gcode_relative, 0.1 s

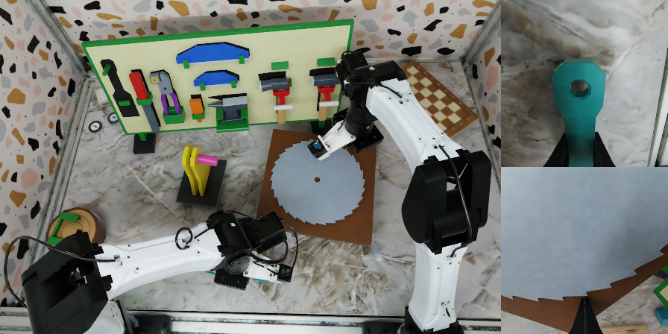R 413 -201 101, 3 -3 -100, 89 46 1, 0. L 135 60 40, -1 2 -100, -98 19 1, 21. Camera -13 -21 860, 44 7 -90, 3 -100 -6

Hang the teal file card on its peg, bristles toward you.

T2 G91 G1 X0.0 Y0.0 Z0.0 A0.0 B0.0 C0.0 S0.0
